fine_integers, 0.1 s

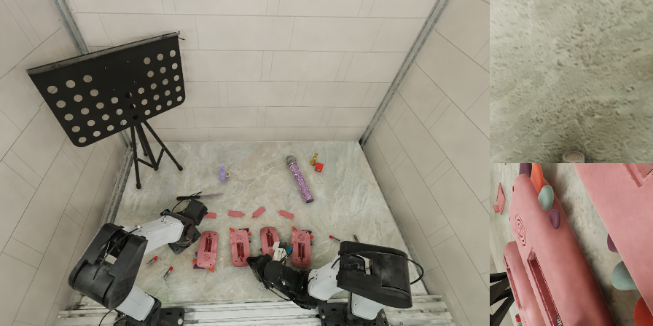R 171 0 32, 59 61 -53, -37 -38 -85, 0. L 249 242 14, 23 21 -95, 66 -75 0, 28. Camera -106 53 902, 63 -4 -78, -3 -100 3
17069,27,3159,-20084,8101,-4494,0,24948,24248,1424,-27985,-10597,-4507,2787

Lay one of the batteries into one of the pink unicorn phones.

17079,35,3166,-20081,8101,-4494,0,24971,24181,2510,-28200,-10510,-3749,2732
